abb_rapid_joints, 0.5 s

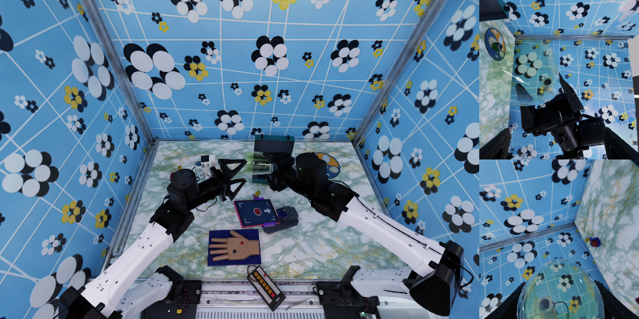R joints 44 74 67 -11 4 101, 324 -19 324, 74 60 -32, -35 -6 -94, 68. L joints -30 56 48 8 27 -91, 265 64 357, 54 -84 -2, 2 -1 100, 91. Camera -119 67 883, 64 0 -77, 1 -100 0
T_ROB_R: MoveAbsJ [43.8,74.4,67.0,-10.6,4.0,100.6], vmax, fine, tool0;
T_ROB_R: g_MoveTo 67.9;
T_ROB_L: MoveAbsJ [-29.7,56.0,47.7,8.4,26.7,-90.7], vmax, fine, tool0;
T_ROB_L: g_MoveTo 91.1;

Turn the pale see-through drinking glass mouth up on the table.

T_ROB_R: MoveAbsJ [46.9,73.4,65.9,-3.3,6.4,102.7], vmax, fine, tool0;
T_ROB_R: g_MoveTo 60.7;
T_ROB_L: g_MoveTo 92.0;
